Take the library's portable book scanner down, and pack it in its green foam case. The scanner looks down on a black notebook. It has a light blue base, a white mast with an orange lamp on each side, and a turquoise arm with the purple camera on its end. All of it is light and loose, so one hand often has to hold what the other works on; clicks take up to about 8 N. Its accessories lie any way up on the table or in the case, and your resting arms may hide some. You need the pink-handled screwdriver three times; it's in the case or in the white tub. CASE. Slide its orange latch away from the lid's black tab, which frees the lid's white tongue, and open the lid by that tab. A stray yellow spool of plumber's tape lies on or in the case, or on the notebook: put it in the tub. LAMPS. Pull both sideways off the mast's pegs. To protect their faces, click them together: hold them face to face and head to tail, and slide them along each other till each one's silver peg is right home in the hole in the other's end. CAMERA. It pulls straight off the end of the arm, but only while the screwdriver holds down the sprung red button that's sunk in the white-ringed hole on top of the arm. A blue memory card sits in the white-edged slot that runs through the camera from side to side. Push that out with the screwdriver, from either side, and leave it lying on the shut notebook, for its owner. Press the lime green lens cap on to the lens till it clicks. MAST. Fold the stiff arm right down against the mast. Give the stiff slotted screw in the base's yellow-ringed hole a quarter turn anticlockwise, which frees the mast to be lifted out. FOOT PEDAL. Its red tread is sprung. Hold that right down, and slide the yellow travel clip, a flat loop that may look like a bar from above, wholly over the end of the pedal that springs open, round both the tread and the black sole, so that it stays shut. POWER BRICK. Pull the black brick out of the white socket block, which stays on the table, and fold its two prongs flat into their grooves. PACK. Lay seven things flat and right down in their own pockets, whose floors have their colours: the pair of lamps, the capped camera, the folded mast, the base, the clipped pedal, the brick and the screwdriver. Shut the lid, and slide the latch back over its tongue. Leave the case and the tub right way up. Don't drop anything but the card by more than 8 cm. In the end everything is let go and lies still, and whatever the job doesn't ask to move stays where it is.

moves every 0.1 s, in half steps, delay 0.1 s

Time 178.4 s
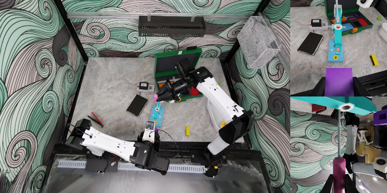C560 R510659342413538469533499406018 L506685312525555580596492475040

R495438472502490522490 L484512499496498511490
R495438474502490522490 L484512499496498511490
R493440475502490522490 L486512499496498511490
R495442474502490522490 L487512498496500509490
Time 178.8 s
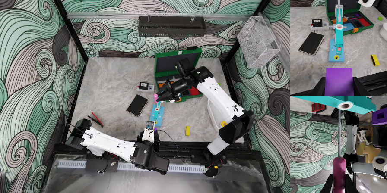C560 R510658342413538469534500406018 L505685312524555580597493475040

R496452476500490520490 L491510498495500507490
R498462480499492516490 L493510497495500505490
R501468484499494514490 L493508497
R502474487500496510490 L496506499
